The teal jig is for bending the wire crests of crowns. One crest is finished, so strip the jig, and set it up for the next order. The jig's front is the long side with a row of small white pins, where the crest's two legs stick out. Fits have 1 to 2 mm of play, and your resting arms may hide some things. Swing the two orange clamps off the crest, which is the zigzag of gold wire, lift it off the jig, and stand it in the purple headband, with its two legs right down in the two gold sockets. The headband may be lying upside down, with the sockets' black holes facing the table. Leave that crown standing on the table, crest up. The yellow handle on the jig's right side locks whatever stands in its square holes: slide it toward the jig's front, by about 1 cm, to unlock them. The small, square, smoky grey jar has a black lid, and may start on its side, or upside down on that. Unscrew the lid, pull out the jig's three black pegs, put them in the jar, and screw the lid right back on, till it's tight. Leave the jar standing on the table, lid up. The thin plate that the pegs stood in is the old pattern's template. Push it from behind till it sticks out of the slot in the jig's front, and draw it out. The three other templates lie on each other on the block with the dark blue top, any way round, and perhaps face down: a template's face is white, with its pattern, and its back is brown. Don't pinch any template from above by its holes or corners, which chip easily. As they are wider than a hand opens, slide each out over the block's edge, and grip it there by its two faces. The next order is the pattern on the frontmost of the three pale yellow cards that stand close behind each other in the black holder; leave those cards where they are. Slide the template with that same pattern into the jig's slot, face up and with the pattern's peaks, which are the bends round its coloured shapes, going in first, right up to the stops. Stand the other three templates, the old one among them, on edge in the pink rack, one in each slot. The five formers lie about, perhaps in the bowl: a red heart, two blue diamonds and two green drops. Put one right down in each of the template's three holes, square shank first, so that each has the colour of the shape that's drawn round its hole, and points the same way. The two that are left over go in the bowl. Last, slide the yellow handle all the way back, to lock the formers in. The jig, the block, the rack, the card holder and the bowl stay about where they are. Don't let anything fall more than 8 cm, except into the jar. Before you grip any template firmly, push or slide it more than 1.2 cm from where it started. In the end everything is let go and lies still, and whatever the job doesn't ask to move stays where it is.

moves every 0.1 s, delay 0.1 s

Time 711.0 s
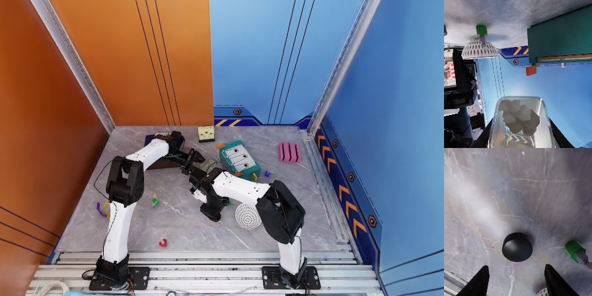C549 R495704345501600500556499583060 L488681385593525472531490594045

hold
hold
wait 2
R498507502
R497513503501500502500
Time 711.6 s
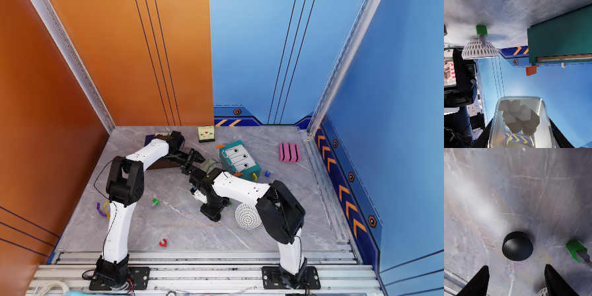C549 R495705345502600500556499583060 L488681385593525472531490594045

R496516504
R496517504
R496515505
R497515504
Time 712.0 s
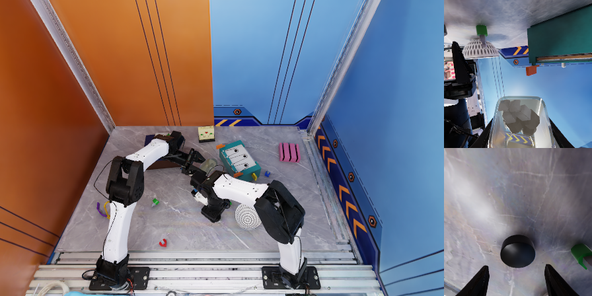C549 R496709344501600500556499583060 L488681385593525472531490594045

R497513503500500501500
R497512503
R498512503
R499513502500500500500
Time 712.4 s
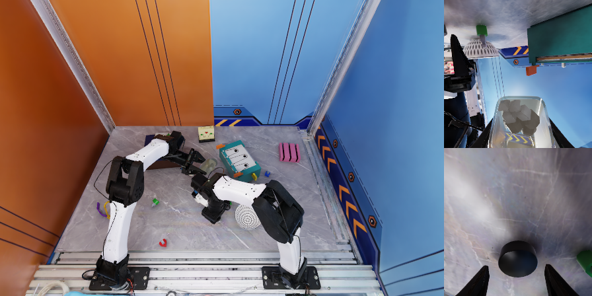C549 R496712344502600500556499583060 L488681385593525472531490594045

R499511501
R498509502
R498506503
R497505503
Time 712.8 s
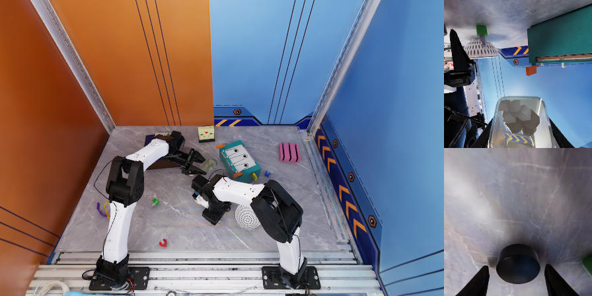C549 R496713344502600500556499583060 L488681385593525472531490594045

R498505503
R498505503
R498504502
R498502501
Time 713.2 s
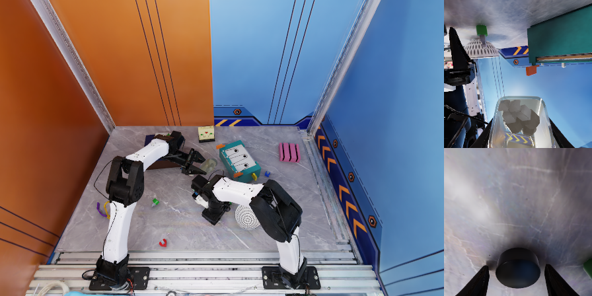C549 R496714344502600500556499583060 L488681385593525472531490594045

hold
hold
R500499501500500500492
R500499500499500500492
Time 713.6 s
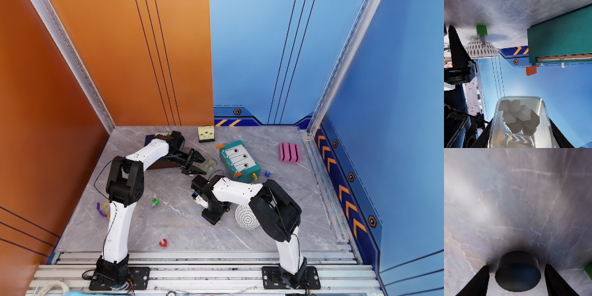C549 R496714345501600500556499583057 L488681385593525472531490594045

R500499500499500500484
R500499500500500500484
R499499500500500500484
R500499500500500500484
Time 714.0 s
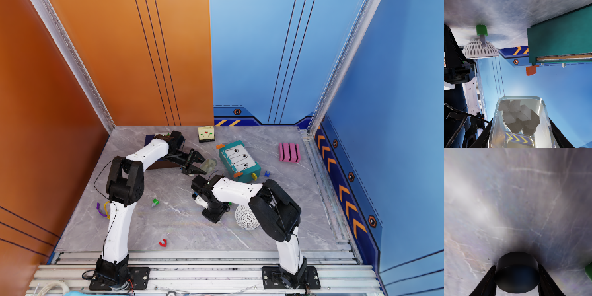C549 R496715344502600500556499583042 L488681385593525472531490594045

R500498501500500500492
R500498501500500500492
R499499500500500500492
hold
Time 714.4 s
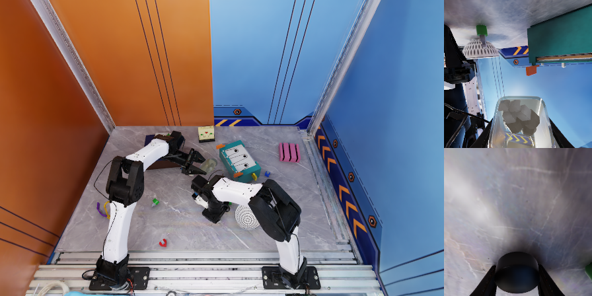C549 R496715344502600500556499583042 L488681385593525472531490594045

R499499501
hold
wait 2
R503488497499497499490
R506476494497493498490
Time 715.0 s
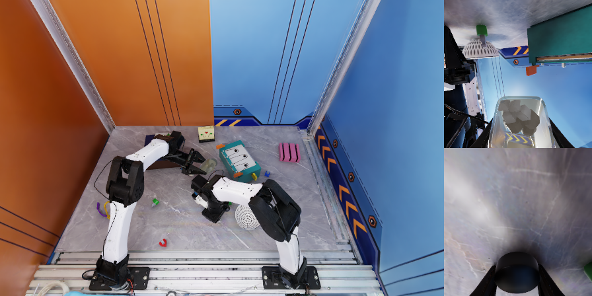C549 R496714344502600499556499583042 L488681385593525472531490594045

R511460496500489502490
R516448497502485506490
R519436503505483512490
R517431509507482516490
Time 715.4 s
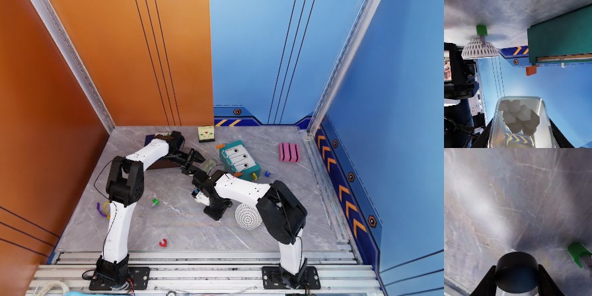C549 R499701345499600501547499588042 L488681385593525472531490594045

R512434516508481517490
R505437521509480518490
R498439527510479519490
R495440530510479520490
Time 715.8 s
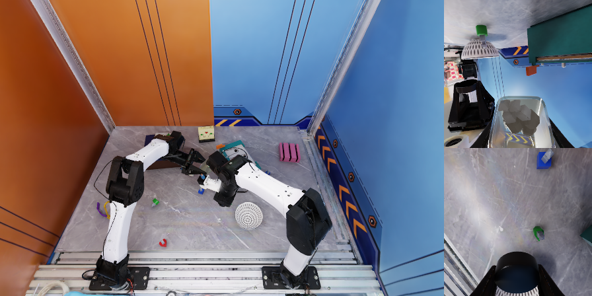C549 R503682353483598509534498594042 L488681385593525472531490594045

R491442536511480520490
R488445539511481519490
R485459538510484515490
R484474534507488512490
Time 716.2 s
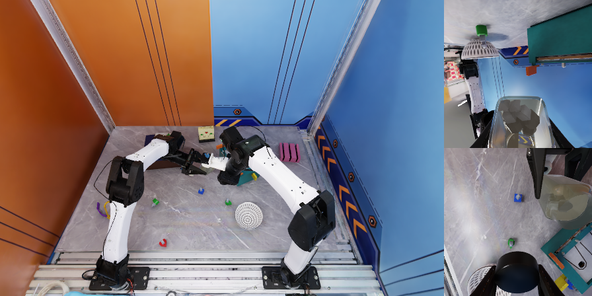C549 R502664368464592518522489597041 L488681385593525472531490594045

R485483527505490509490
R488486519504493508490
R488487517504495508490
R489490515504496507490
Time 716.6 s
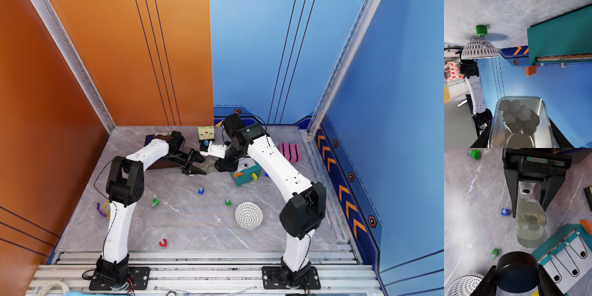C549 R499661376459589519516487598041 L488681385593525472531490594045

R488492516504496507490
R489493516504497506490
R490493512503497506490
R490494508503498506490
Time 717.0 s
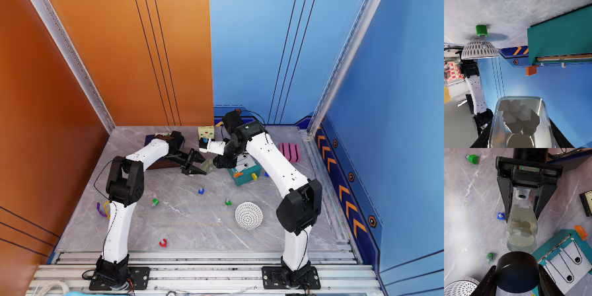C549 R497661380457588519515486598041 L488681385593525472531490594045

R491497505502498505490
R491500504502498505490
R490503504502498504490
R489505504501498504490
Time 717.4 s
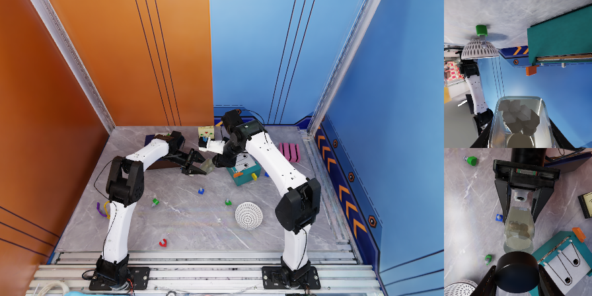C549 R497661380457588520515485598041 L488681385593525472531490594045

R490505503501498504490
R492504503501499504490
R493502502501499504490
R493501502501498504490
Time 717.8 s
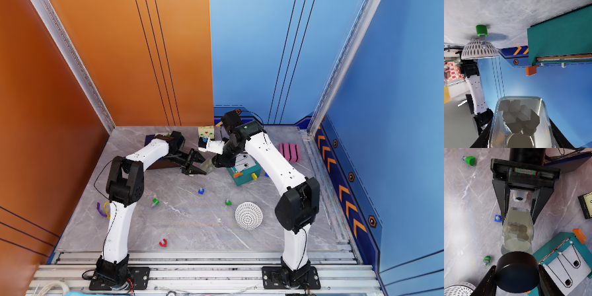C549 R497662381457588520515486598041 L488681385593525472531490594045

R493499502501498504490
R493499502501498504490
R494500501501499503490
R496500501
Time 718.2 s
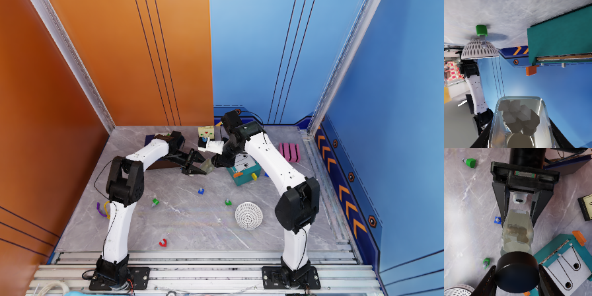C549 R495662381455587520514485598041 L488681385593525472531490594045

R497500500
R498497500
R499498499
hold
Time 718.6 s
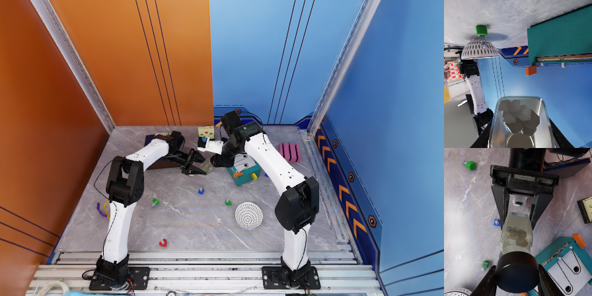C549 R495663381454586520514485598041 L488681385593525472531490594045

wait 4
R497501502501500501490
R494503505502500503490
R493507504502500503490
R494508503
R496503503501501502490
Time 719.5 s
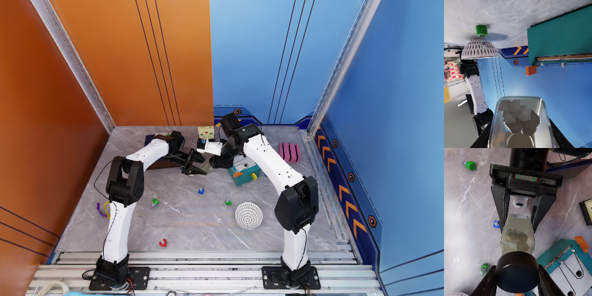C549 R493666382452586519513485598041 L488681385593525472531490594045

R498501503
R498501503
R498501503
R498502502
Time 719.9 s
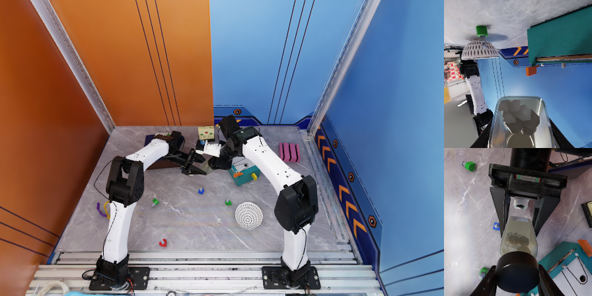C549 R492667382452585520514485598041 L488681385593525472531490594045

R498504502500501500490
R498504502
R498503502
R499503502
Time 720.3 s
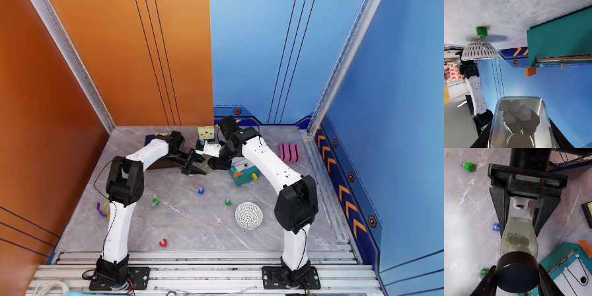C549 R492668382452585520514485598041 L488682386593525472531490594045

R499503502
R498503502
R498503502
R499503502
R499503501
R499503501
R499502502
R499502501
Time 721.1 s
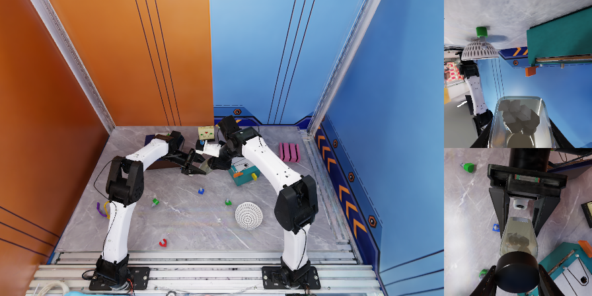C549 R492668382452585520515485598041 L488682386593525472531490594045

R499503501
R499502501
R500502501
R500502500
R500502500
R500502500
R500502500
R500502500
R500502500
R500502500491514503490
R500502500483529507490
R500501500476541510490
R501500500473547511490
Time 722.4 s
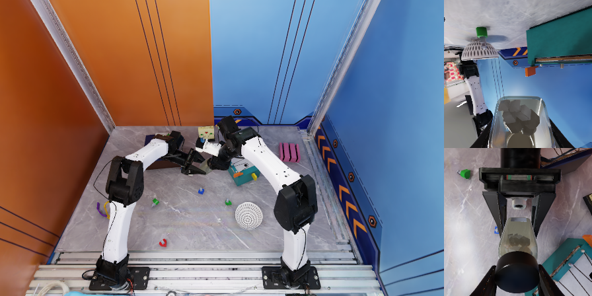C549 R491668382452585520534497594041 L487682386593525472531490595045

R501500500471550512490
R501500501470552512490
R501500501469553513490
R502500501469553513490
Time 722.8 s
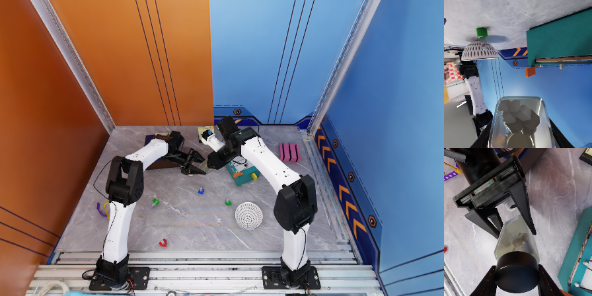C549 R491668382451585519571526565041 L487682386593526472531490595045

R502500501469554513490 L501498499
R502499501469554513490
R502499501469554513490 L501498499
R503499502468554513490 L501498500
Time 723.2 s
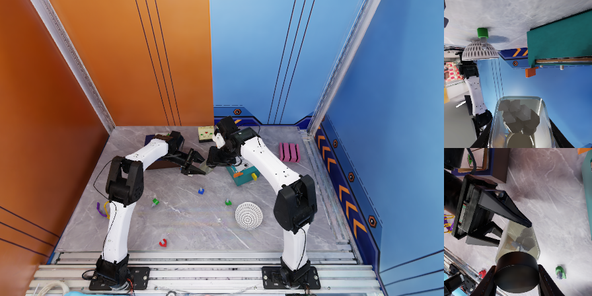C549 R491669382451585519587547514041 L487682386593526472531492595045

R503499502477540510490 L501498500
R503499502485527506490 L501498500
R503499502491516503490 L501498501
R503499502494511502490 L501497501
